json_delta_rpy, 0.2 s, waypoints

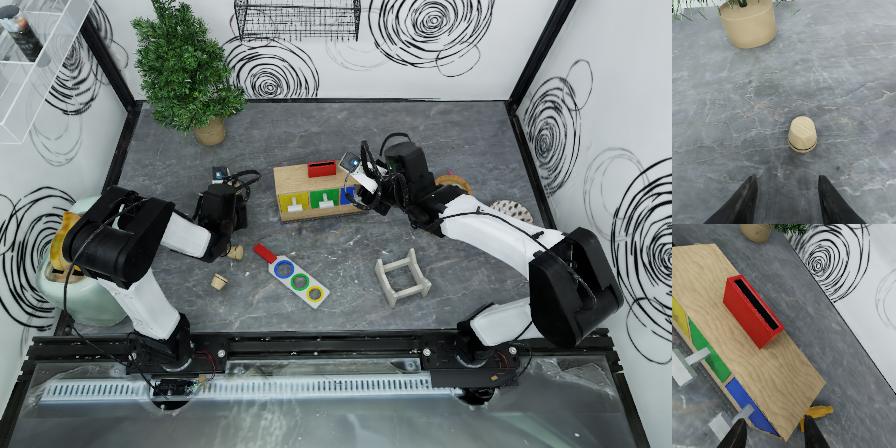R 338 -86 165, 68 44 -58, 72 -53 44, 41. L 376 243 32, 80 12 -58, 10 -99 -6, 43. Camera -199 -8 881, 51 -2 -86, -2 -100 1

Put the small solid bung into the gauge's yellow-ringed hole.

{"right": {"position": {"x": 0.0, "y": 0.1, "z": -0.2}}, "left": {"position": {"x": 21.6, "y": -8.1, "z": 12.4}, "rotation": {"roll": -2.3, "pitch": -4.6, "yaw": -2.8}}}
